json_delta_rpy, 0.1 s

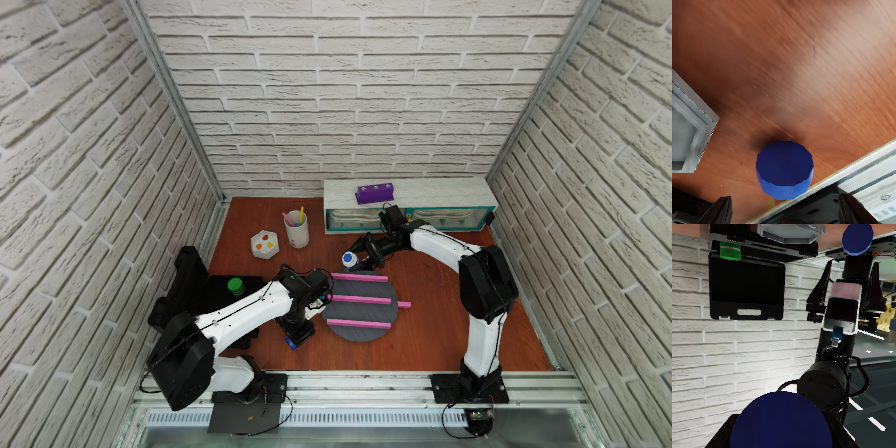R 300 24 187, -36 92 -16, -92 -38 -11, 44. L 128 186 74, -9 10 -99, -73 -68 0, 63. Camera -117 65 879, 63 0 -78, 0 -100 0

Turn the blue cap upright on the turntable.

{"right": {"grip": 0.45}, "left": {"rotation": {"roll": 0.2, "pitch": 0.1, "yaw": 0.0}, "grip": 0.74}}
